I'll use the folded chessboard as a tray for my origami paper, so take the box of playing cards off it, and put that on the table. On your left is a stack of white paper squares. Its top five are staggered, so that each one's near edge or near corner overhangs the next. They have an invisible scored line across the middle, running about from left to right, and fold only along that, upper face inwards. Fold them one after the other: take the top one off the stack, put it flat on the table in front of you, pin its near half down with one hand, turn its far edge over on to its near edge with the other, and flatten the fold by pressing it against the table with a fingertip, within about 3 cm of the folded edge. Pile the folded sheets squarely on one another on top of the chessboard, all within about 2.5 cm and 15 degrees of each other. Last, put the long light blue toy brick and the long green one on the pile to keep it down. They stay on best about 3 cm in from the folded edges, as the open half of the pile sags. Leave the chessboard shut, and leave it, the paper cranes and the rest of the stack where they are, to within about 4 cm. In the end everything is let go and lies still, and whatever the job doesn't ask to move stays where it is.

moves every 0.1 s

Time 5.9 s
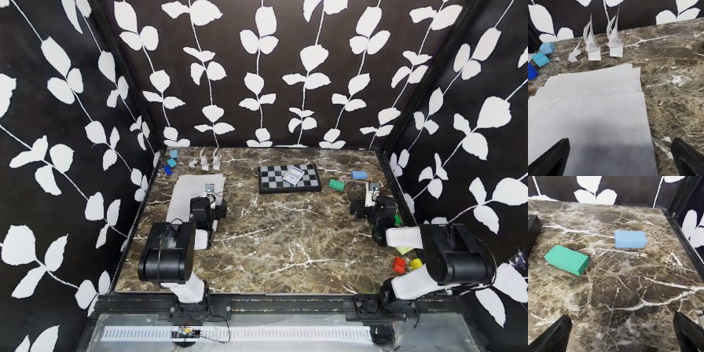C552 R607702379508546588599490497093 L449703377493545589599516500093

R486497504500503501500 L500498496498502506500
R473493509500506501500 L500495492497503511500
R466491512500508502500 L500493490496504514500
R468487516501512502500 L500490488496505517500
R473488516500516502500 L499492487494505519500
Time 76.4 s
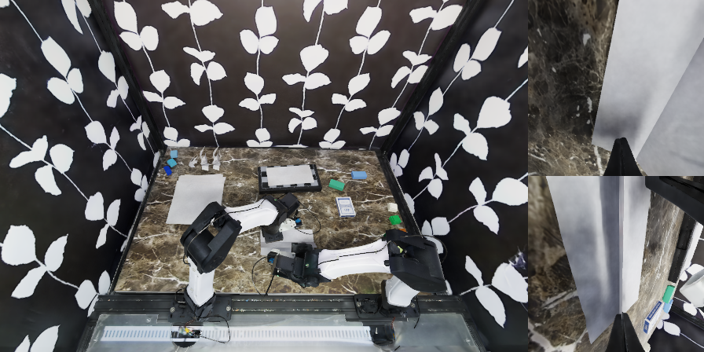C552 R536709328504569572499428569001 L509714343494599515523516404000

R498505498498501502500 L500513504497500503500
R498505497498501502500 L500515504496500503500
R498505497498501502500 L499515503496500504500
R498505498498501502500 L499516504496499504500
R498505498498501502500 L498517504496499504500
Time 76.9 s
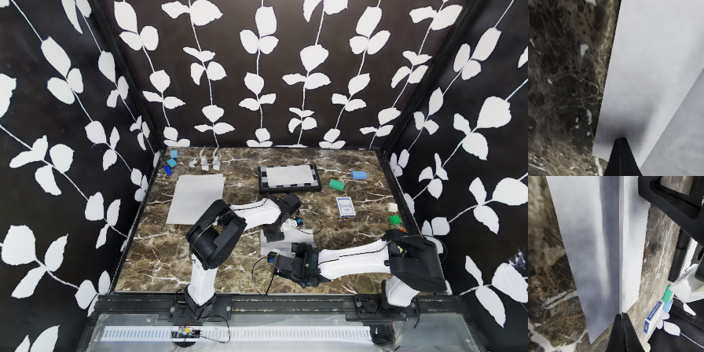C552 R536709328504569572499428569001 L510717344493599513522515404000

R498505498498501502500 L496516503496499504500
R498505498498501502500 L496514503496499504500
R498505498498501502500 L495514502496499504500
R498505498498501502500 L495514501496499503500
R498505498498501502500 L494514500496499503500
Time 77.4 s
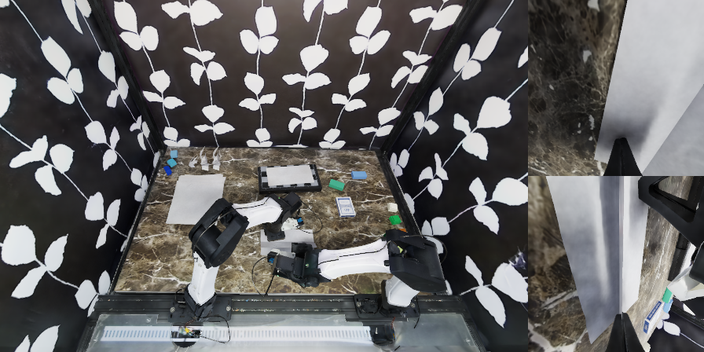C552 R536709328504569572499428569001 L511717345493599513522514403000

R498505497498501502500 L494514500497499503500
R498505497498501502500 L494514500497499503500
R498505498497501502500 L494513499497499503500
R498505498497501502500 L494513499497499503500
R498505498498501502500 L494501499497499503500
R497505497498500502500 L494490499497499503500
R497505497498500502499 L482481500499499503500
R498505497497501502499 L472475501501499503500
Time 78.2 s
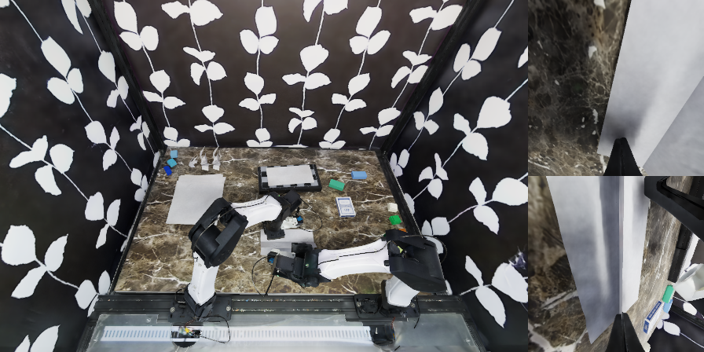C552 R536709328504569572499427569001 L509715346492599512522513403000

R498505497497501502500 L459475501504499502500
R498505497497501502499 L451478500505499502500
R497505497498501502500 L448484500506500503500
R497505497498501502500 L462491501505501503500
R505493500 L465492503506502503500
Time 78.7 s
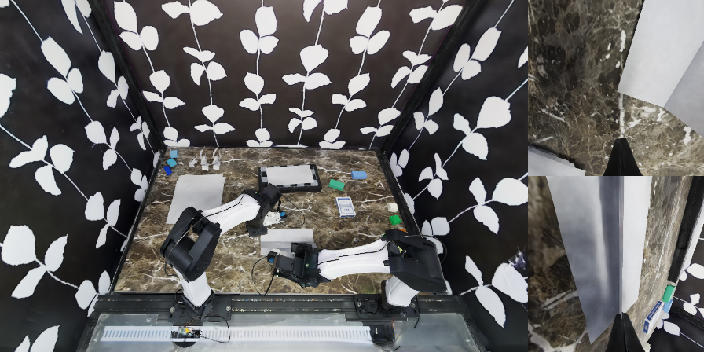C552 R536709328504569573500427569001 L493707346492598517524519405000

R514481503499500502500 L464491504507502502500
R522469504 L456490505508502502500
R519468505 L465490505507501502500
R516460512504500502499 L470492506509502503514
R516457516507499501499 L473495505511503504510
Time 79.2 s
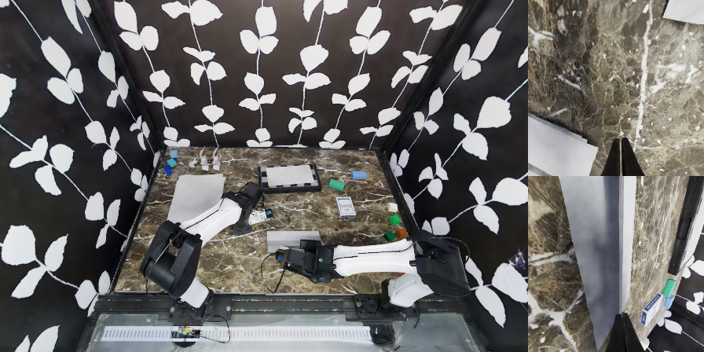C552 R543703328503572569499431572001 L480704347491596525524527407007

R520452519508499501499 L468496504512503505508
R518451527509499501499 L468494507516502507514
R514452534510499500499 L472494511518502508514
R511457536510499499499 L476495511518502508508
R503458541511498500499 L476495512518502508516
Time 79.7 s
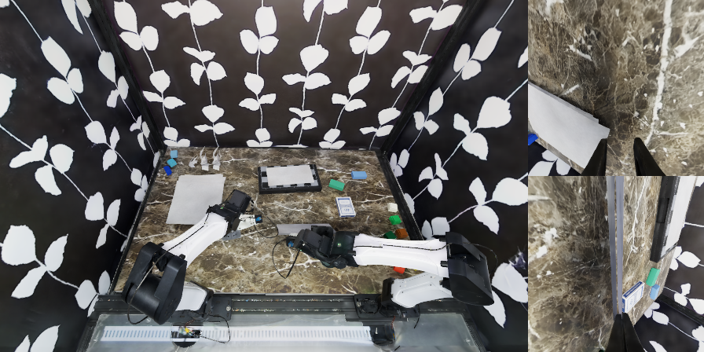C552 R552693337506570571497429571001 L470703347485590541518543411028

R495455546513497503499 L476494513519501508516
R489452551514497504499 L477494514520501508509
R488456541513497505499 L482494512516501507500
R486458542513497505499 L482493513516500507515
R487463545513497504499 L481491513518500507515
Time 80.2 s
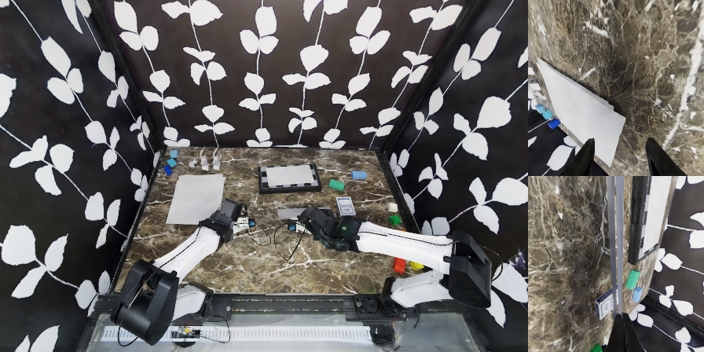C552 R552686350505566575494426567001 L462703349480580556511559420050

R488463553513498504499 L478492512519500507508
R488464543512499505499 L482492511516500506500
R486464545512499505499 L484491513516500505516
R486465547512499505499 L484491513517501505516
R487467555513500505499 L480493511518500506509
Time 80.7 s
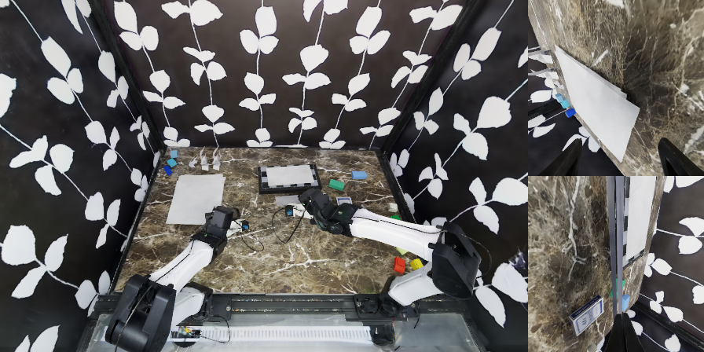C552 R550684363504564576492424564001 L456703350476570567506570429069

R490468545512500505499 L485492510515500505500
R488469544512500505499 L489493512515500504500
R486470547512500505499 L491495512515500504500
R486471556512500505499 L488501509515500504500
R489472547511501505499 L490500508512499503500
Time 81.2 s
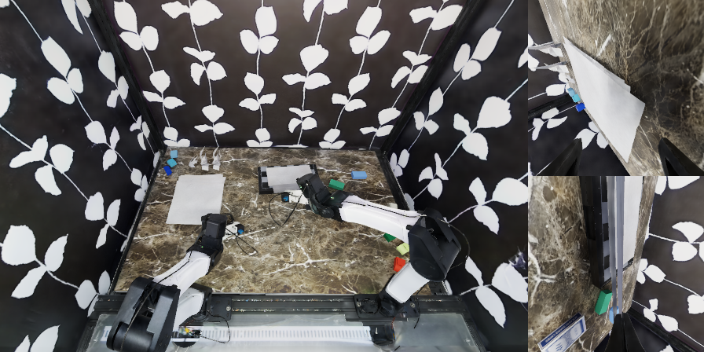C552 R548685379504563578491423563001 L451706351473560575500578438070

R489471546511501505499 L492501509512499502500
R488471548512501505499 L495502510512500501500
R487472556512501505499 L494508507511499502500
R491473547511501504499 L495504506510499501500
R492477543511501504499 L498495508510499500500
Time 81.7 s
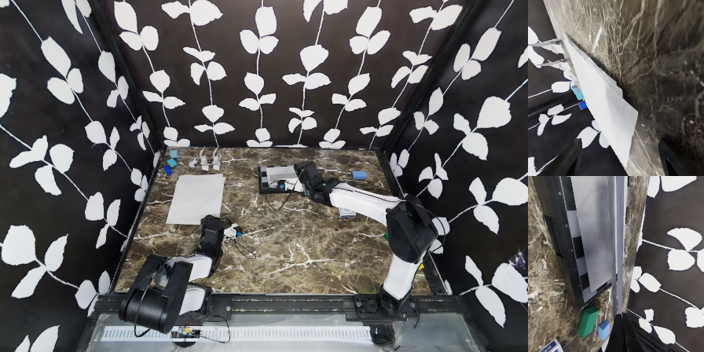C552 R545686393503562579491422562001 L449710352471553580497583444070

R492480539511501504499 L497496503507499499500
R491482540511501504499 L498496502505499499500
R494480534511502504499 L498497501504499499500
R496480526511502504499 L498497501503499499500
R496479520511502504499 L498499500
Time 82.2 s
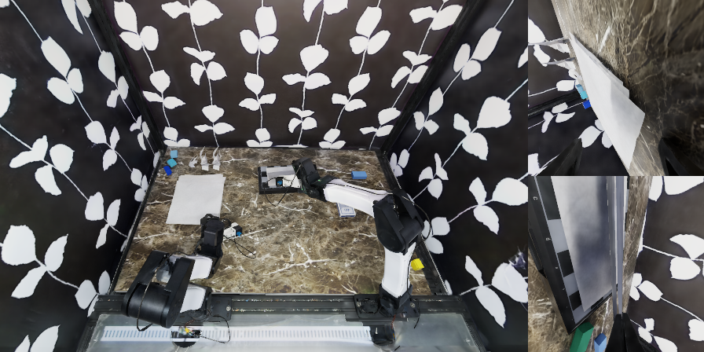C552 R543691401502562579490422561001 L449709353471550582497585447070

R496481518511502504499
R498484517511503504499
R499486515510503504499
R501488514509503503499
R501489513509503503499
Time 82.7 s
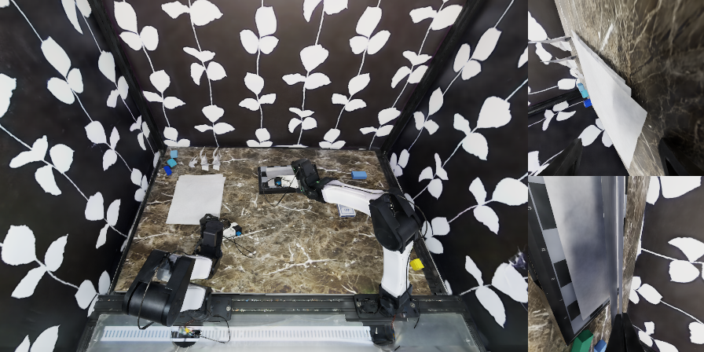C552 R542693402500560580491420560001 L449709353471549582498586449070

R501489513508503503499
R502488513508503502499
R502484513508503502499
R502482512509503502499
R502481512509504502499
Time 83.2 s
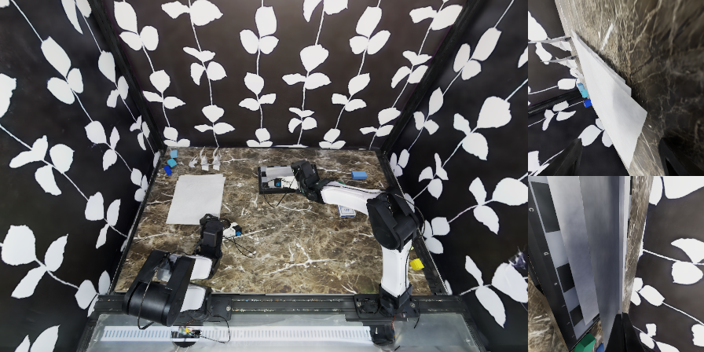C552 R542695403500560580491420559001 L449709353471549582498586449070

R502481512508504502499
R502480512508504502499
R502481511507503502499
R502483509506503502499
R501486507505502501499
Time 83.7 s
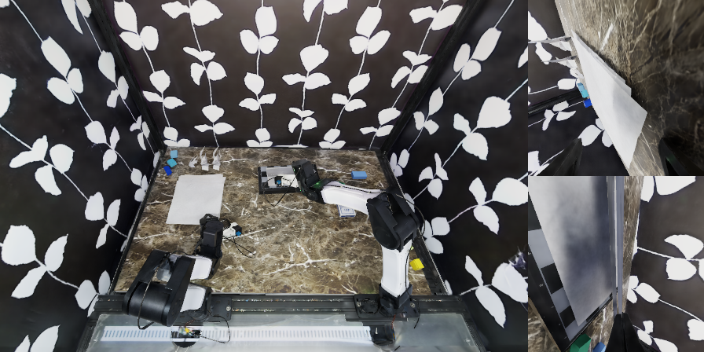C552 R542693405501556583493417556001 L449709353471549582498586449070

R500489505504501501499
R499493502
R499496501
R499498500
R499498499
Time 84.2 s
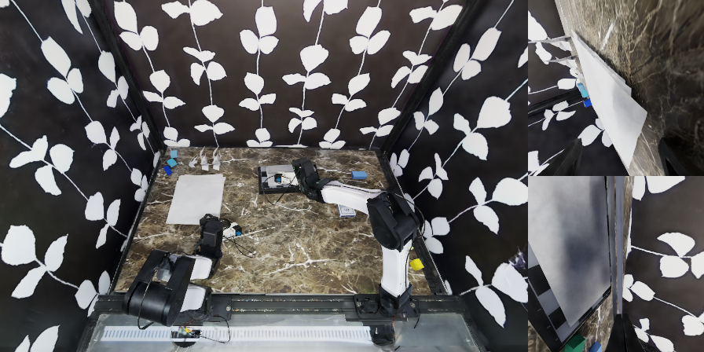C552 R542691406501554584494416554001 L449709353471549582498586449070

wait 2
R500505498 L500504501
R500511498 L500508502
R500518497 L501506506
R501526495 L501504509
R501526494497500499499 L501505505
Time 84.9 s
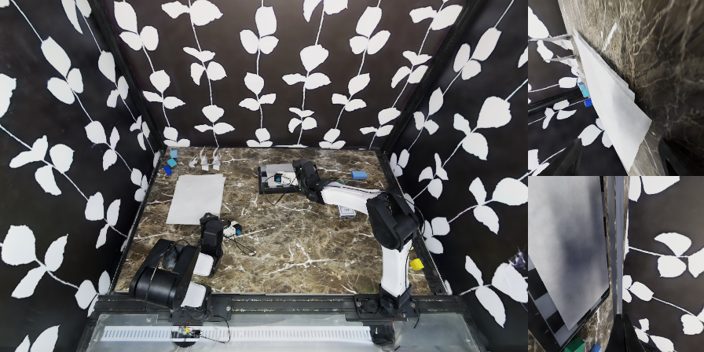C552 R542691406501552586496414552001 L448710355470547583499587451070

R501528493497500498499 L501505506497502501500
R501527492497500499499 L502505506497502501500
R501527491497500499499 L502505507496502501500
R502526491497500499499 L503505506496503501500
R501525492497500499499 L503504506496503501500
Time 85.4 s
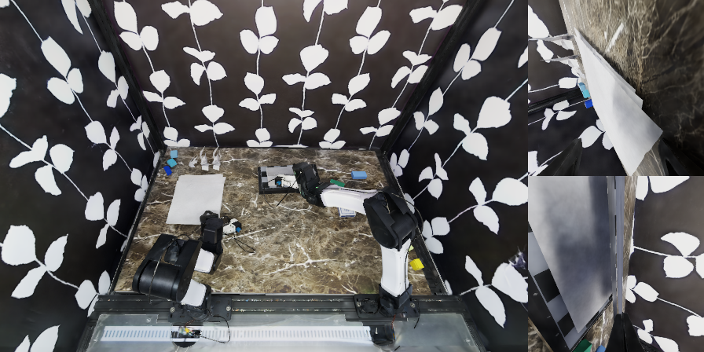C552 R543695405501552586495415552001 L448710357470547583500587451070

R502525493497500499499 L503503507497503502500
R502526493497501499499 L503501508497502502500
R502527492497501499499 L503500508497502502500
R502524493497500499499 L503500506497502501500
R501521493497500499499 L502501505498502501500
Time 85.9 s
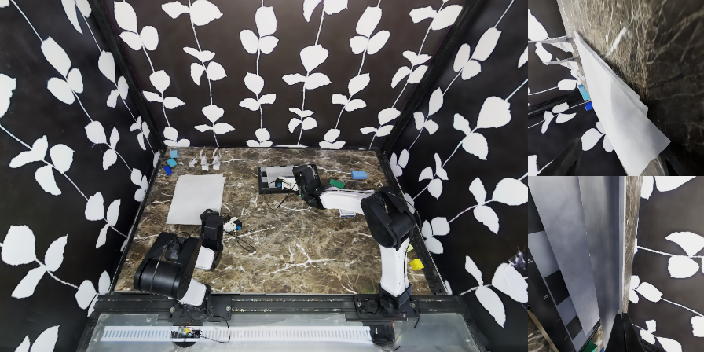C552 R543698405501552586495415552001 L448710359470548583499586450070

R501518494497500499499 L502501504
R501518494497500499499 L502500503
R501518493497500499499 L502500503
R501518493496500499499 L502500503
R501517494496500498499 L502500503
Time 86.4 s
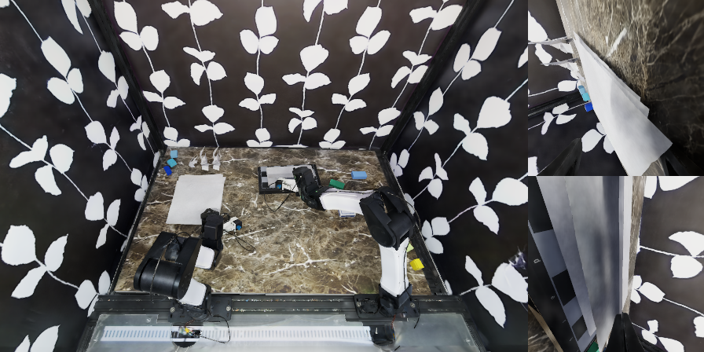C552 R543700404501552585495415552001 L448710360471548583499586449070

R499511496 L502500502
R499506496
R499503497
R500503497
R501503498
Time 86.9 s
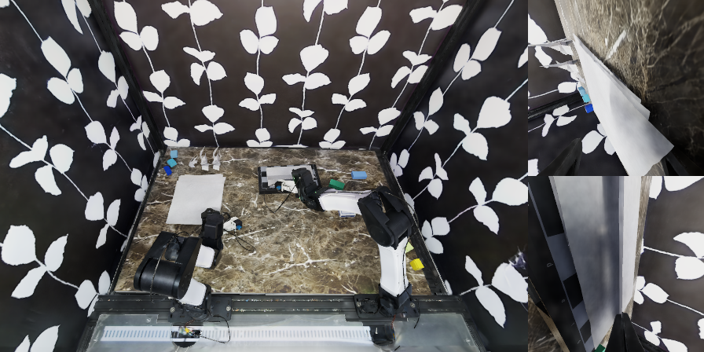C552 R543702404501553585496416553001 L449710360471549583498586449070

R501502498
R501502498
R501502498
R501502498
R501502498
R501502499
R501502499
R501502499
R501502499
R501502499
R501502499
R501502499
R501502499
R501502499500500499514 L499500500500500500485
R501501499500500499511 L499500500500500500485
R500500500500500500508 L500499501500500500491
R497492505504501504500 L500497502
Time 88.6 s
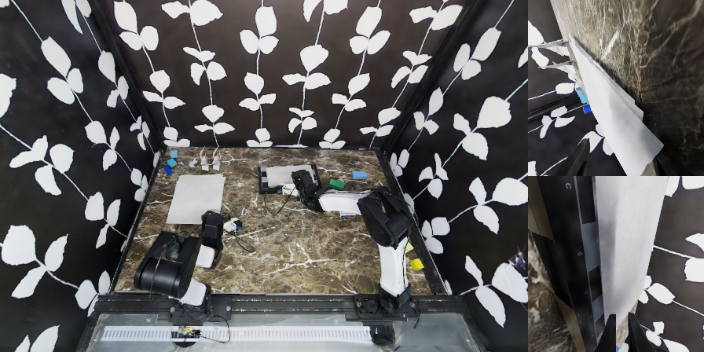C552 R544705402503557582491419557012 L449711359471550582497585447056

R495489507505501505500 L500496502
R495489507505501505500 L500496502
R496486502505501504500 L500496502502500500480
R497483497504501504500 L500496502502500500480
R499475485503501503500 L500496502502500500470
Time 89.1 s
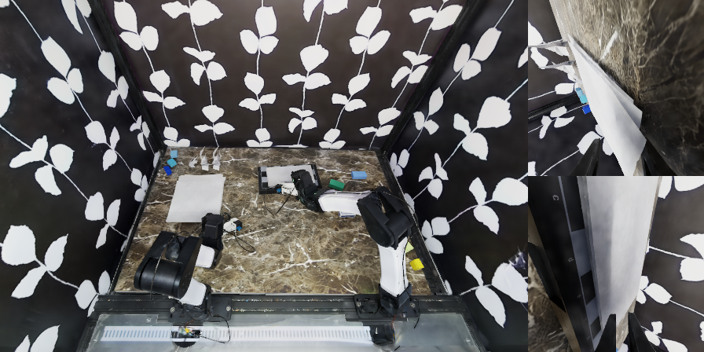C552 R543704402502555583492417555012 L449711359471550582497585447036

R502465475502501503500 L500496502502500500480
R503454469501501503500 L500493502502500500474
R504449468501502504500 L500491503502500500483
R506462475500502502500 L500491503
R509475474491503502500 L500489502
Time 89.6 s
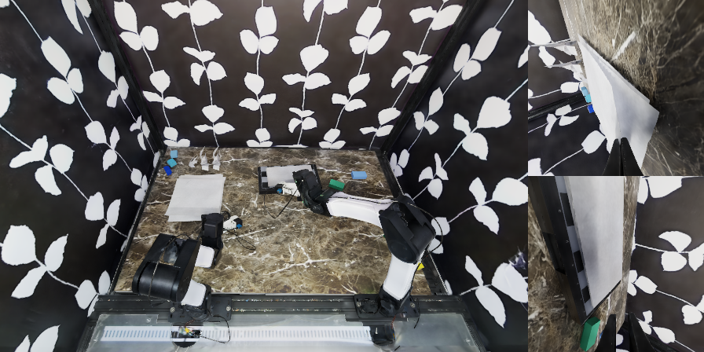C552 R542689392500554584495416554012 L449708361472548583498586450001

R510484472483504502500 L500487500
R509486472479504503506 L502476498
R505481473479503506506 L504468495497500501500
R505484474481503506500 L505472492495500501500
R506492473480502505518 L505475489492499501500
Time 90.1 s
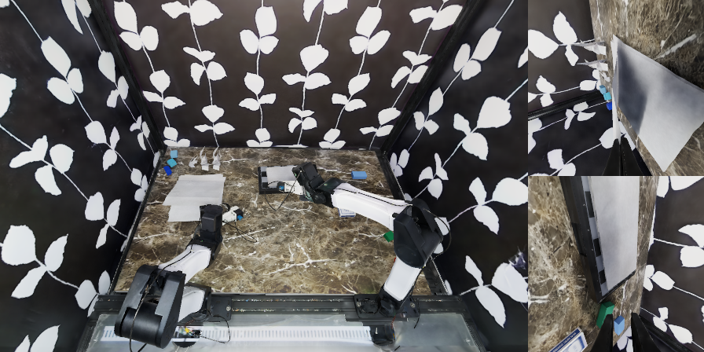C552 R544686385502570571499429570021 L451692363473542587498590456001

R507498473479503505518 L503480487490498502500
R506498475480502505510 L502482486490498502500
R505499476481503505518 L501480487492497501500
R505502478482502505518 L501482487492497501500
R507504480482503504510 L501483489493497501500
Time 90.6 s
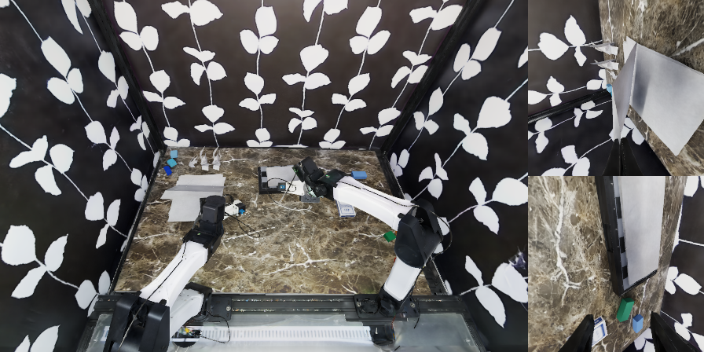C552 R544685378499582558503442581052 L453681362474545585497588453001

R507505483484503503500 L500485490494497501500
R506506482482503503518 L498494491495497501500
R506507481481503504518 L497501492496497501500
R506506481481503504510 L496505493496498501500
R506505484485503503500 L497503495498498501500
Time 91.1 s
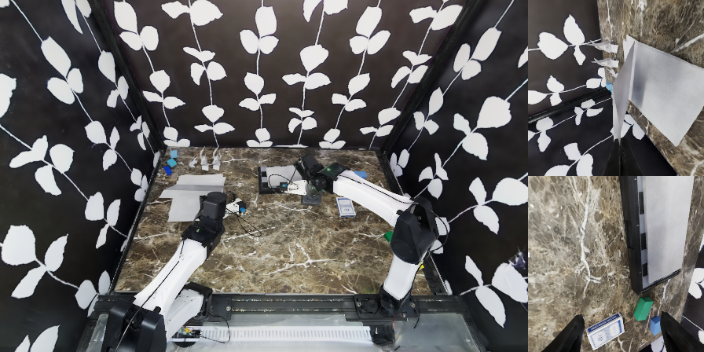C552 R545686374498591542507458590070 L454677360473548583497586449001

R505504484486502503518 L498502496
R504503484486502503518 L498501497
R505503484485502503509 L498500497
R505502485485503503500 L499501498
R505502485486502503500
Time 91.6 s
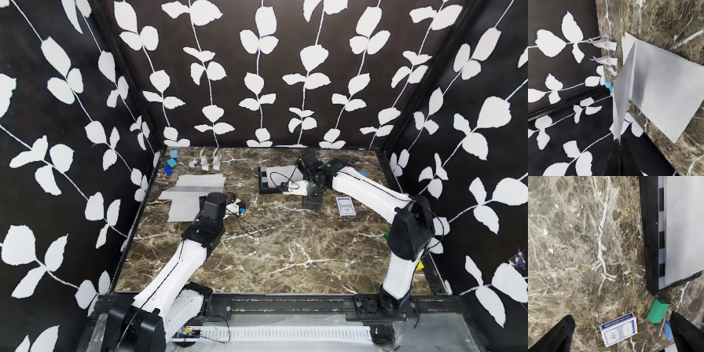C552 R545688370497595531509470595087 L453677359471549583497586449001

R505502487489502502500
R504500489492502502500
R504500492494501501500
R503499494495501501500
R503499495495501501500
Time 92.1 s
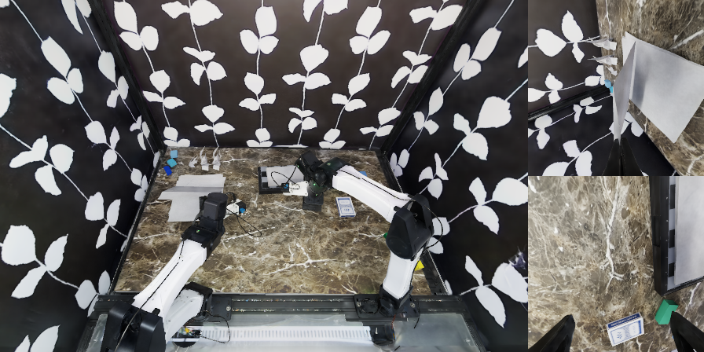C552 R546688368496596526510474596087 L453677359471548582498586449001

R503498495496501501500
R503499496496501501500
R503499497
R501499498
hold
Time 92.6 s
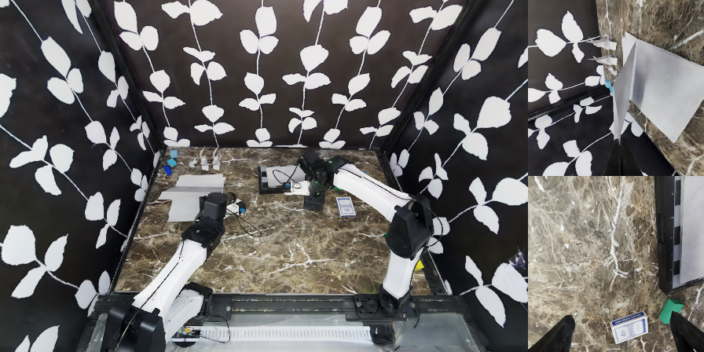C552 R546688367496597522511478597087 L454677359471548582498586449001

hold
hold
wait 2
L514501496
L529502492499501500500
L539503489
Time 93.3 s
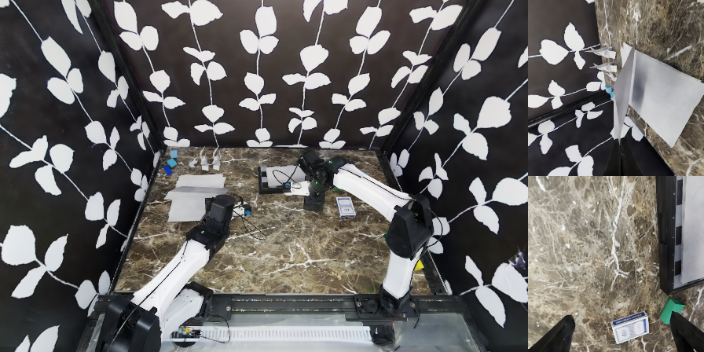C552 R546688367496597522511479597087 L461678358475549583495585448001

L525500491
L522496492501495500500
L523494491501495500500
L533496489501496500500
L523496492501496500500
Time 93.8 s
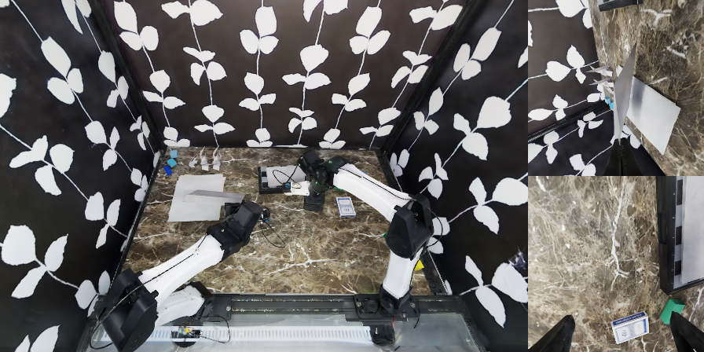C552 R546688367496597522511479597087 L477679354478550584493585447001

L521497491501494500500
L523497491501494500500
L532496489501495500500
L524497491501496500500
L521497491501495501500
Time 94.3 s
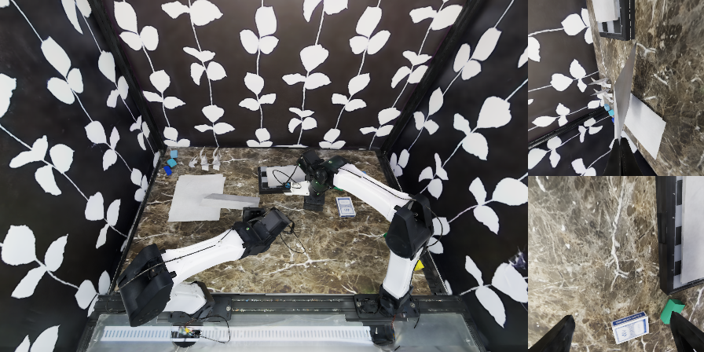C552 R546688367496597522511479597087 L491679350478551583494584447001

L523498490501495501500
L531498490501496502500
L523498491501497501500
L521498491501496502500
L523497490501496502500
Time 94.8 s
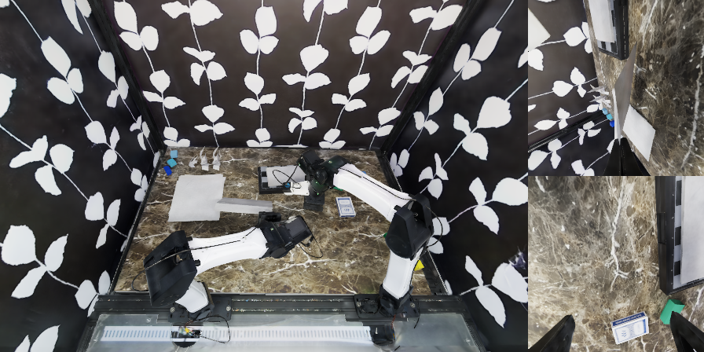C552 R546688367496597522511478597087 L504679346478552583495584446001

L532497490501497503500
L523498491501498503500
L520499491501497503500
L522498491501497504500
L531498490501498504500
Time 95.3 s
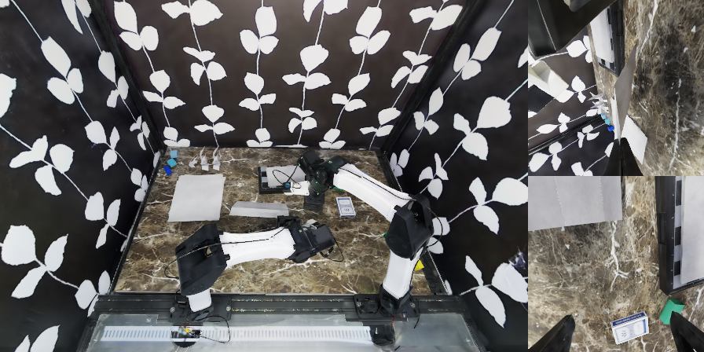C552 R546688367496597522511478597087 L519680343480553583497584446001

L523499491501499505500
L520501490501499505500
L521502490501498506500
L530503489501499506500
L528513485501499506500
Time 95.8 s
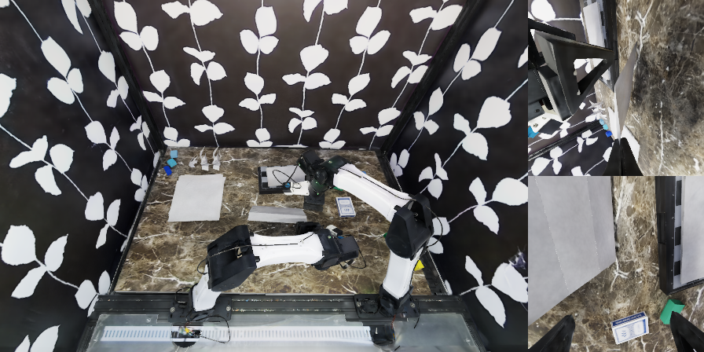C552 R546688367496597522511478597087 L535681338481553583497584445001

L521521482500499506500
L513524483500499507500
L509529483499498506500
L506532482499498505500
L504535481498498505500
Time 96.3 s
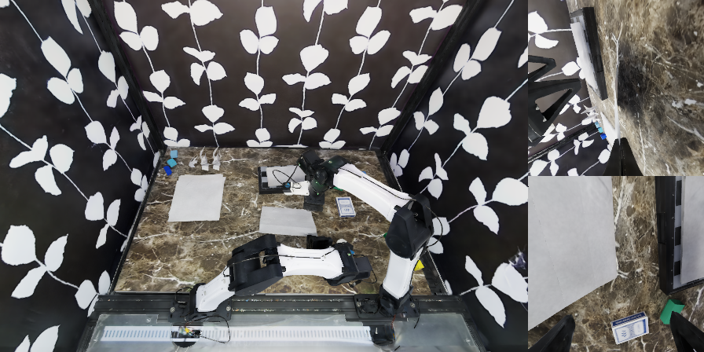C552 R546688367496597522511478597087 L543692331480553582495583445001

L501539482498498505500
L499541483498498504500
R495514499493500500500 L496540487499498504500
R490529497486500499500 L494540489499499503500
R486540495479500498500 L492530493500499504522
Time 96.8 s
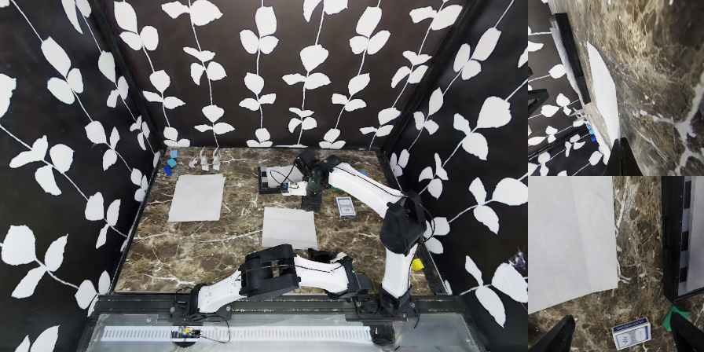C552 R544693368497599517511484598087 L545706325480554581495583444003

R486544491475500498500 L491519497500499504522
R492527489481500500500 L493510500500499504516
R494522487482501500500 L491508491500499505500
R494521487481501500500 L488509482500499506500
R493523490483501501500 L478506481499502505500
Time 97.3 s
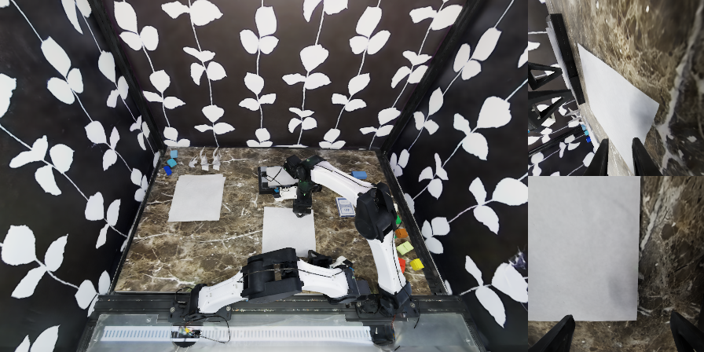C552 R539705368499600497511503599087 L546708322481555582498583444022

R497526488485500500500 L466501485498504505500
R502517486489500500500 L456499504498505503493
R502508490493500500500 L462490519497507497493
R502506492495500501500 L469489529497508493495
R503506493495500500500 L481493525498507494500
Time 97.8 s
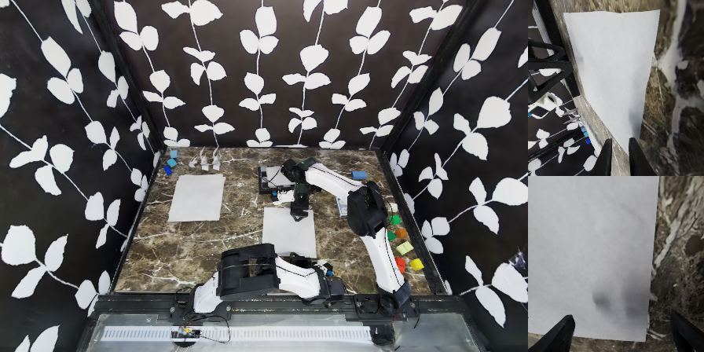C552 R538713367499599488511512599087 L528710323486557581494581442015

R503509493495500500500 L484498524498509495493
R503511493495500500500 L483501524498511496494
R503513493496500500500 L473501527498512496500
R503511493496500500500 L482496524499509496500
R504509493496500500500 L487496524499510495493
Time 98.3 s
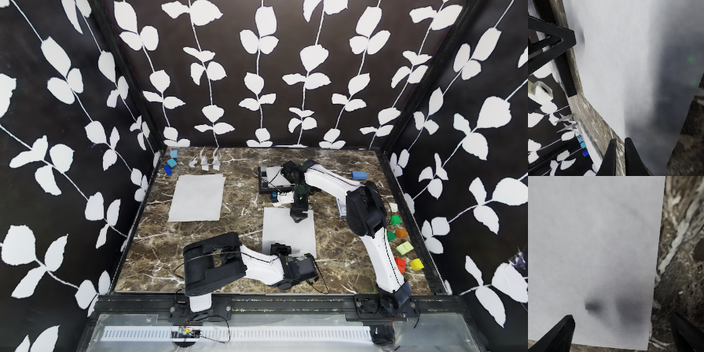C552 R538715367499599488511512599087 L516711332496560580493580440004

R503505494496500500500 L490498523499511494493
R503505493496500500500 L483501522498511496500
R504504493496500500500 L489499517499509497500
R504504493496500500500 L502502511500508497500
R503504493496500500500 L506507507500507498500
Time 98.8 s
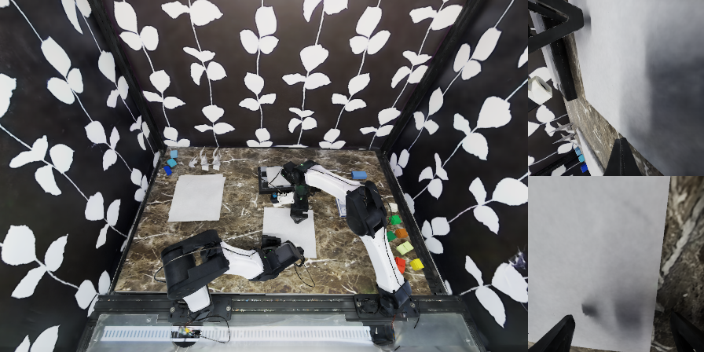C552 R538716366499599487512513598087 L510712338504561579493579439000

R502502495 L504513505500505499500
R501501496 L500517504499503501500
R502501497 L499517503
R502501497 L498514500
R502501497 L497512498
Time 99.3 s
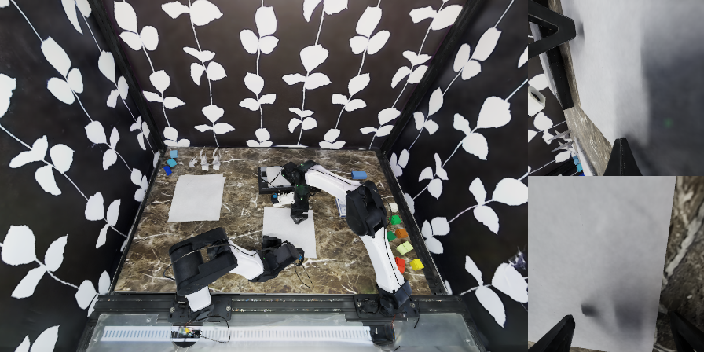C552 R538716366498599485511515598087 L512715339509561579493580440000

R502500498 L496512495
R502500498 L496513494
R502501498 L496511495
R502500498 L496509496
R502500498 L495507498
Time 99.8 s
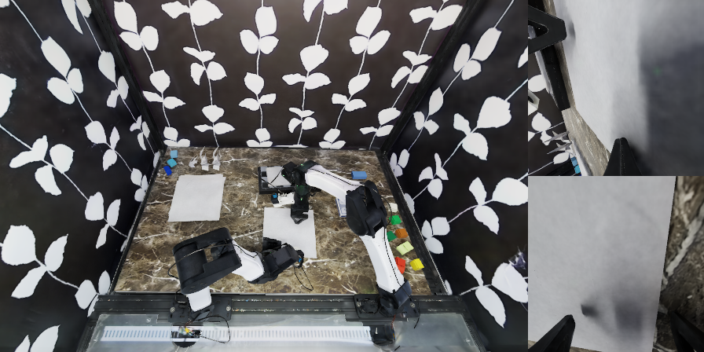C552 R538716366498599485511515598087 L512717339509561579492579440000

R502501498 L494507498
R502501498 L494507498
R502500498 L494507498
R502500498 L494507498
R502501498 L494506498
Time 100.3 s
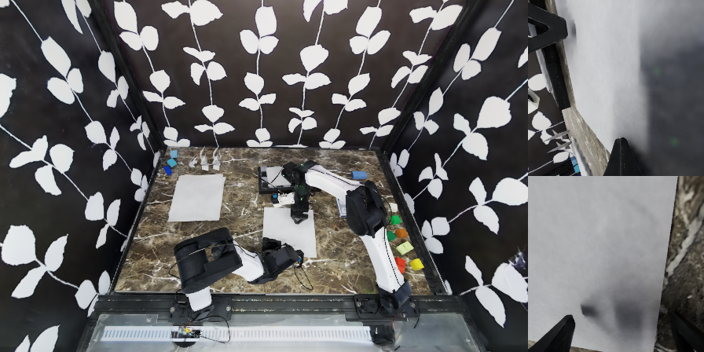C552 R538716366498599485511515598087 L512717339509560580493580440000

R502501498 L495506498498500503500
R502500498 L495506497498500503500
R502500498 L496506497498501503500
R502500498 L496506497498501503500
R501501498 L496506497498501502500
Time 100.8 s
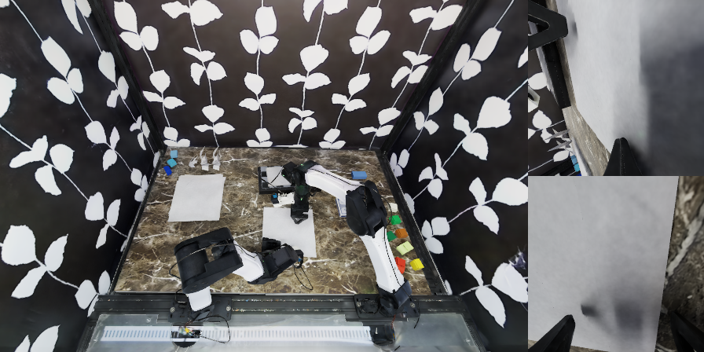C552 R538716366498599485511515598087 L512717339509559580494581441000

R502501498 L497505497
R501500498 L497505498
R499500493499498499500 L498506498498501502500
R496501489499495499500 L498508497498501502500
R494501485499493499500 L499508497498501502500
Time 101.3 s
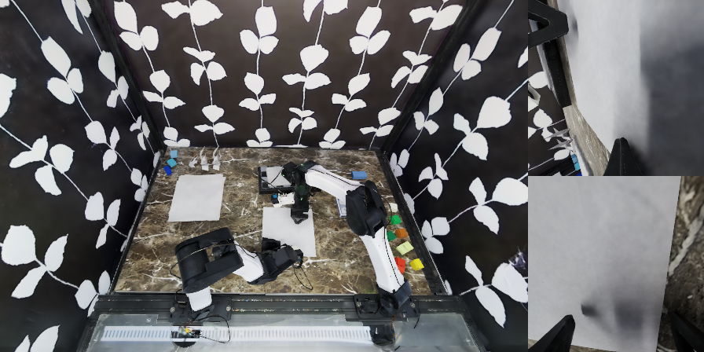C552 R538716366498599485510515598087 L512717339508558581494581442000

R493501482499492499500 L499508497498501502500
R493497482499493499500 L498508496497502502500
R493494485499494499500 L498508496496502502500
R493486485499496500500 L498508495496502502500
R493479483499496501500 L499508495496502502500
